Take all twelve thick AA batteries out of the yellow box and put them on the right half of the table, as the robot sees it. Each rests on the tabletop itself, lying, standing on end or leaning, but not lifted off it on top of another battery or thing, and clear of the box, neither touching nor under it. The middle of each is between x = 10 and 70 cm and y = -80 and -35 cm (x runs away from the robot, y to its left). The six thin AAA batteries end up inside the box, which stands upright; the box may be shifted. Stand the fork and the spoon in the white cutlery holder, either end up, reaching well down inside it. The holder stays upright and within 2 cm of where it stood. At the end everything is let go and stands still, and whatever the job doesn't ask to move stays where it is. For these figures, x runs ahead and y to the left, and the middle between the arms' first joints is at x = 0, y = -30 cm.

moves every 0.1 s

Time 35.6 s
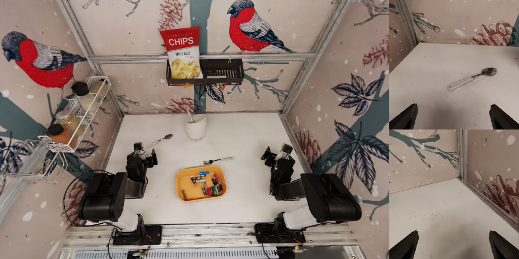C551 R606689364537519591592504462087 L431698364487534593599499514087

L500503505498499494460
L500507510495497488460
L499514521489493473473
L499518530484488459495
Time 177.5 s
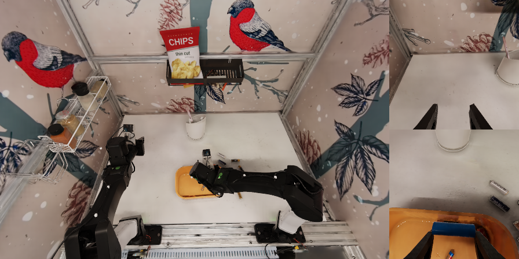C551 R513693343490570571599498516049 L430669363501543590600498499037

R501495500
R501495501
R501498500
R500500500
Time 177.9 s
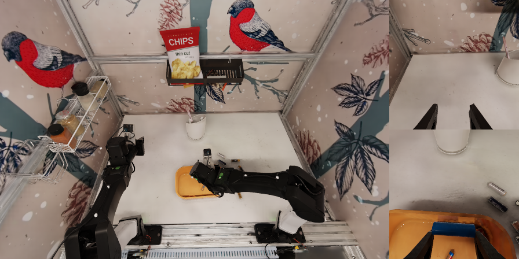C551 R513692343490569572599499515049 L430669363501543590600498499037

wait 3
R504501507500501499490
R508501514500502499490
R519500532499505499490
R528500549499507499490
R534499563499508499490
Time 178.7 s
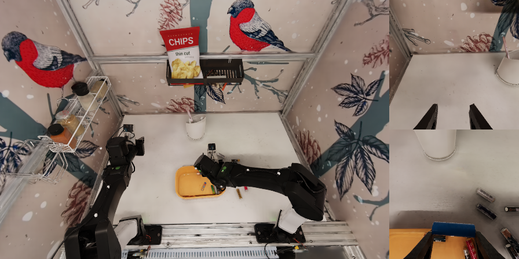C551 R521691352497569573600498506049 L430669363501543590600498499037

R532500568499506500490
R528509568499504499490
R527518567498504499490
R520535554498502499490
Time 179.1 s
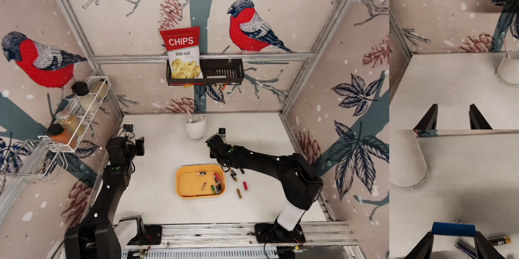C551 R532691371506568573600497495049 L430669363501543590600498499037

R514546543499500499490
R504555527
R498560517499496501490
R495552508499496502490
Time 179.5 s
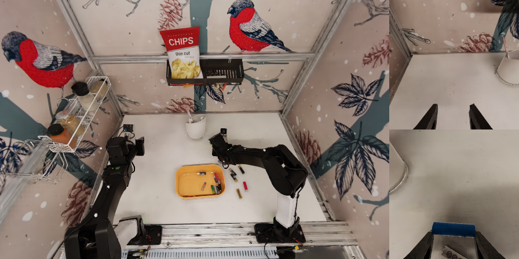C551 R538707381510569572599494491049 L430669363501543590600498499037

R495540505500497502490
R495526504501497503490
R496520504501497503490
R498518503499497502514
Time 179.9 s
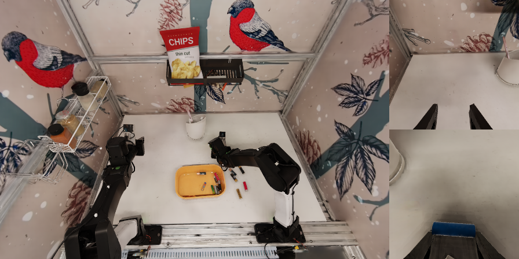C551 R536712382508568573600497492050 L430669363501543590600498499037

R499518501498497500512
R500517499497497500509
R501517499497498500500
R501517498497498499500
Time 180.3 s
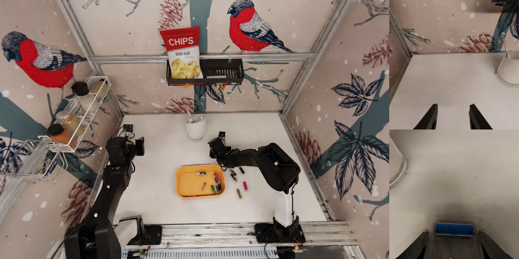C551 R536712383507567574600497492060 L430669363501543590600498499037

R501518498496498499500
R502507497496498499500
R502493498
R502467498
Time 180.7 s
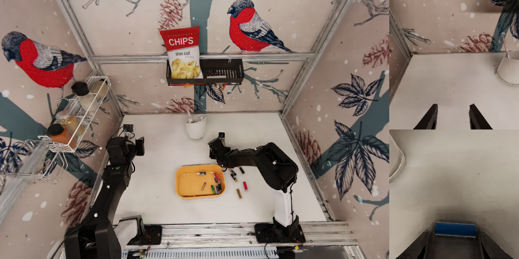C551 R536714383507568573600497494060 L430669363501543590600498499037

R502444498
R496422491
R489410485500498501500
R478433461497497500500
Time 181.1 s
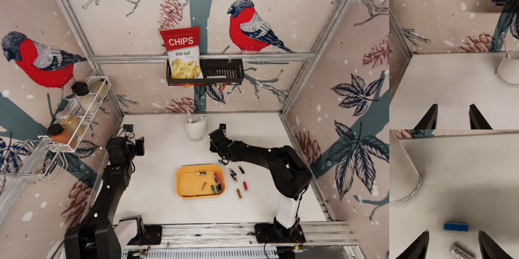C551 R534694382505568573600498495060 L430669363501543590600498499037

R469462439493495498500
R464489423489495497500
R465498422489496497500
R469495427491499498500
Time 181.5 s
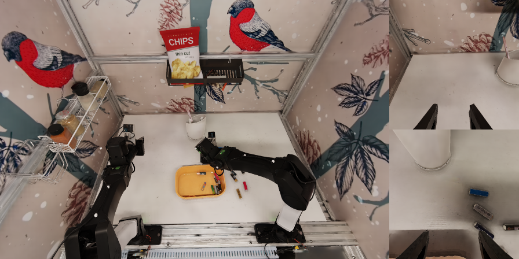C551 R519691360499576565600495507060 L430669363501543590600498499037

R470490431494500500500
R476500446497501501500
R485516459498503501500
R497535479499504500500
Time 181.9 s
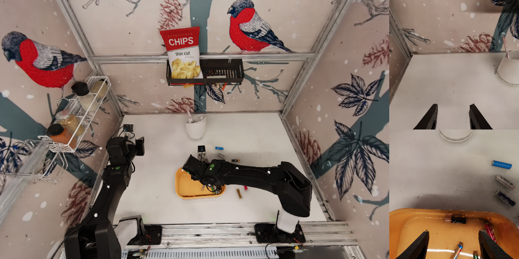C551 R508693342494579561599497513060 L430669363501543590600498499037

R505550491500505499500
R505545499501505499500
R500530503503504501500
R496509506504503504500
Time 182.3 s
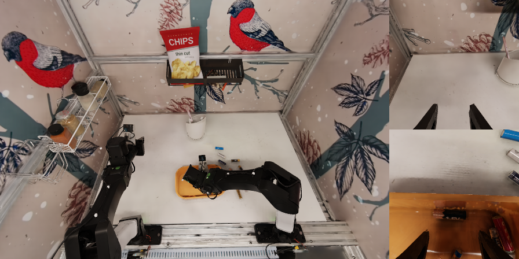C551 R511708339499581558599494511060 L430669363501543590600498499037

R497499506504503504500
R500496504504503502500
R501496502503502500500
R503497502502502499500
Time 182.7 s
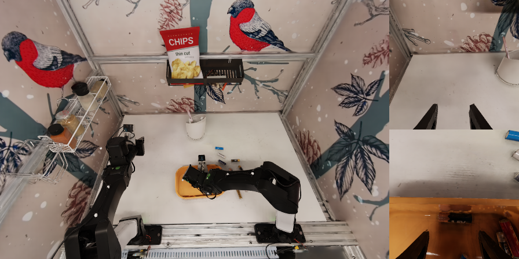C551 R509709340496580560599498511060 L430669363501543590600498499037

R505498502502502499500
R504498501502502499500
R503498500
R502498500
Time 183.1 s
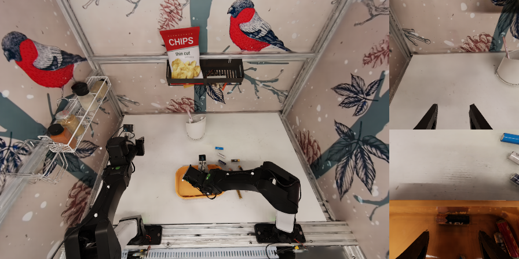C551 R509708341497579562600497509060 L430669363501543590600498499037

R502499500
hold
hold
R499501502492502499505
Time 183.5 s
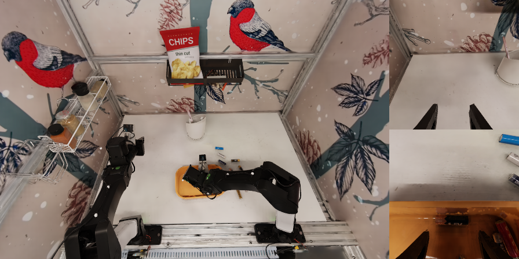C551 R510708341498578562600497508060 L430669363501543590600498499037

R498503504484504499505
R494508506485503500500
R496517507488502500500
R500525502491499499500
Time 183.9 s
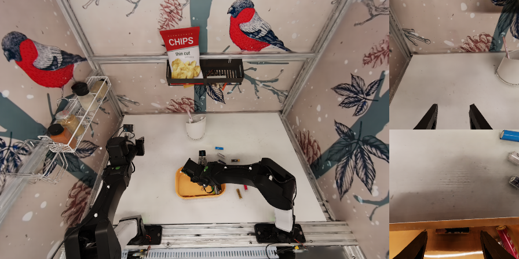C551 R510709344501584554600496504064 L430669363501543590600498499037

R498526503494498499500
R495517503496498501500
R494510502497498502500
R493506500498498502500
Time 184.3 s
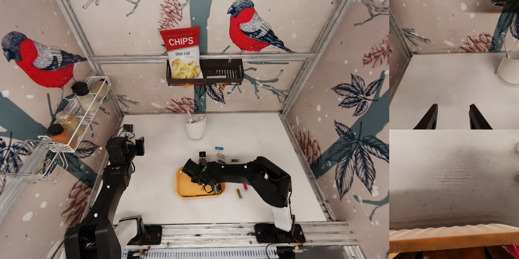C551 R510713345503585552600495503064 L430669363501543590600498499037

R494505500498498502500
R494505500498498502500
R495505499498497501500
R496505499498498501500
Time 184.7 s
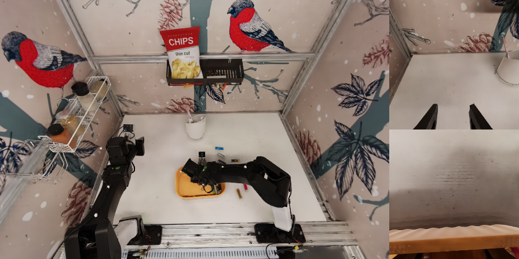C551 R509714345501586552600496504064 L430669363501543590600498499037

R498504500
R499503500
R500503499
R500503499
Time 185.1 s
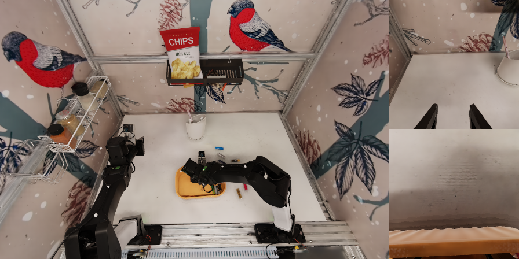C551 R509714345500586551600498505064 L430669363501543590600498499037

R500503499
R501503499
R501503499
R501503499
R501502499
R501502499
R501502499
R501502499499500499476
R501502499499500499476
R502502498499500499486
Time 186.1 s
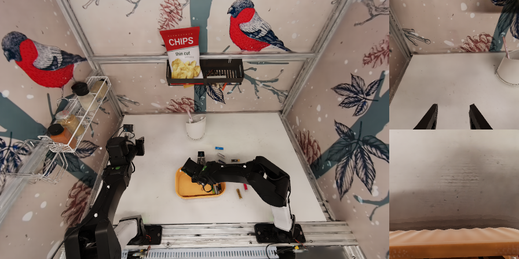C551 R508714345499586551600498505048 L430669363501543590600498499037

R503502498499500499493
R503493494499500499493
R503484490499500499493
R502461491
R503438493
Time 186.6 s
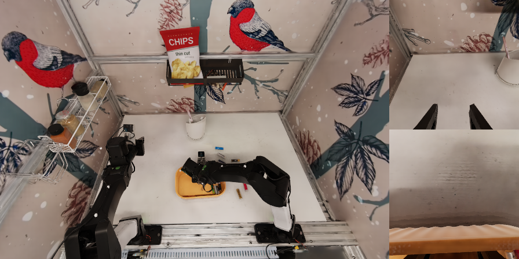C551 R509714344501587550600496505048 L430669363501543590600498499037

R501427497
R496420502505501505490
R497437503506501505490
R500458501505501504490
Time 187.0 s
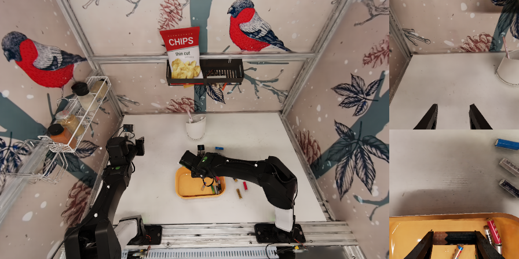C551 R509699344503588547600494506048 L430669363501543590600498499037

R501472500504501503490
R498473501505501504490
R496473503506501506490
R494472504507501506490
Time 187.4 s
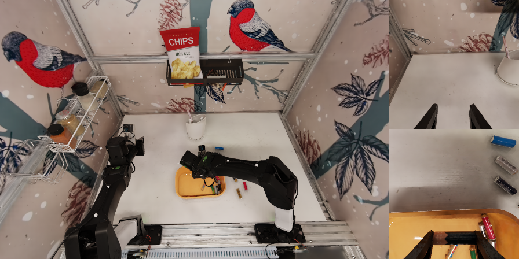C551 R511698343505589546599492506048 L430669363501543590600498499037

R493473505507501507490
R494477504506501505490
R496486504504501503490
R499495503
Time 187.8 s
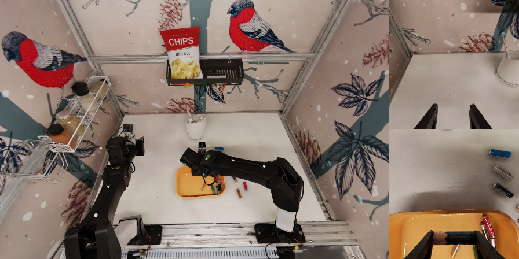C551 R509692344500587550600497505048 L430669363501543590600498499037

R501502501
R501503501
R501503500
R501503500
R500503500
R500503500
R500503500
R500503500
R500503500
R500503500
R509503505
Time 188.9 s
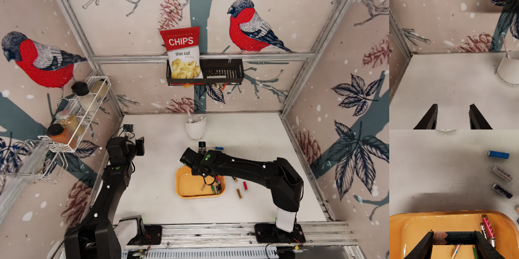C551 R509691344500586551600497505048 L430669363501543590600498499037

R517503510
R538503522
R556498534
R566491543501498503490
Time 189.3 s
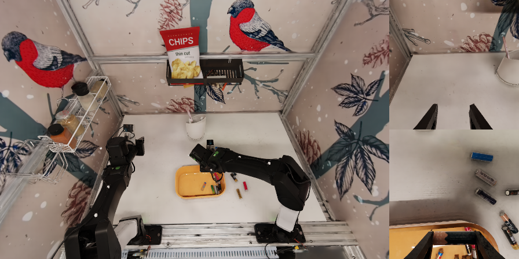C551 R519695349505587549600493502048 L430669363501543590600498499037

R566488547502496504490
R562491545501493504490
R560496545501492503490
R553512540500491502490
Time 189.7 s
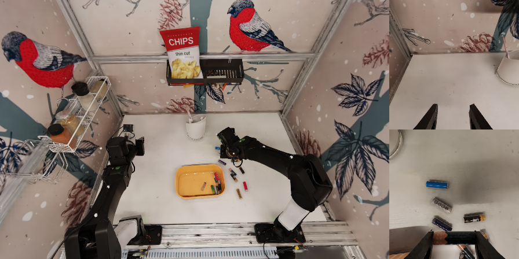C551 R548693366506587549600495497048 L430669363501543590600498499037

R546524535501490503490
R527542524501490503490
R511555517501490503490
R497553511501491503490
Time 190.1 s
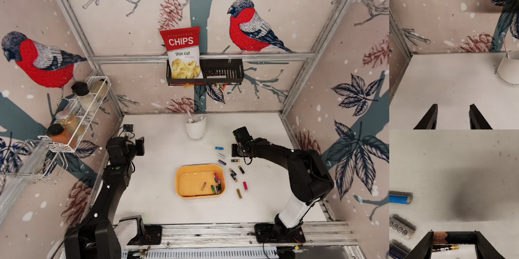C551 R561707372505588547600494499048 L430669363501543590600498499037

R491542508502492504490
R490522510505495505490
R490512511505496505490
R492508507503497504514
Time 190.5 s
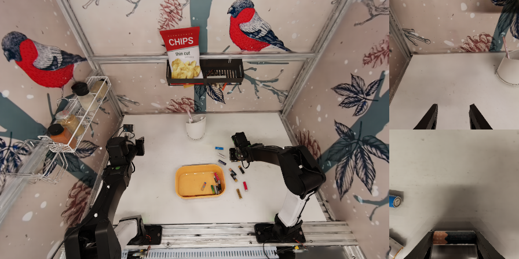C551 R560714374502587549600496503048 L430669363501543590600498499037

R494508502501497503512
R496508499499497502509
R497508497498497502500
R497507497498497502500
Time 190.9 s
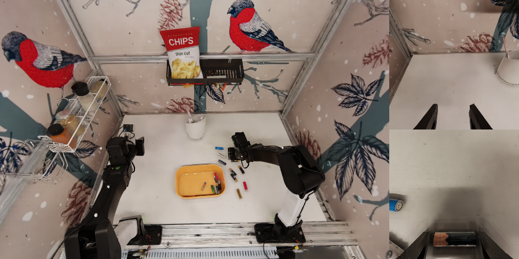C551 R559714375502586551600496503060 L430669363501543590600498499037

R496508497498497502500
R497498497498498501500
R499488497
R499463496
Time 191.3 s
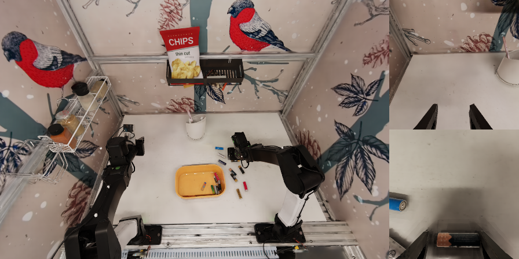C551 R558714375500586550600498504060 L430669363501543590600498499037

R499439496
R485425484497496498460
R471424471496494497460
R456452448491492493468
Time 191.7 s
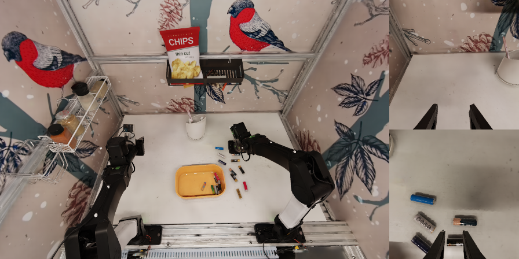C551 R551694373497586550599497510018 L430669363501543590600498499037

R451479433486491490489
R454495427484493488494
R456496431484494488500
R458500439486496489500
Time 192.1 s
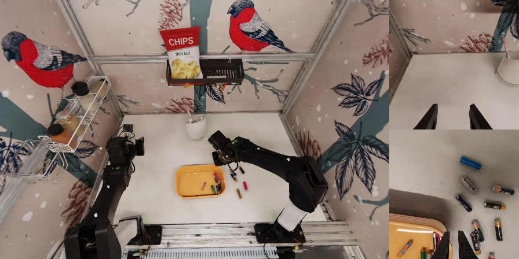C551 R530692352497593537596492527009 L430669363501543590600498499037

R460506443487496490500
R478525458491499491500
R492539474494502494500
R508539491497504496500
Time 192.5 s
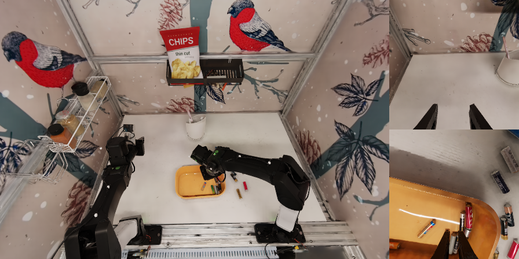C551 R521700339503596527593487535009 L430669363501543590600498499037

R516535503499504498500
R516519510501504501500
R516508514502503502500
R510500511502501502500
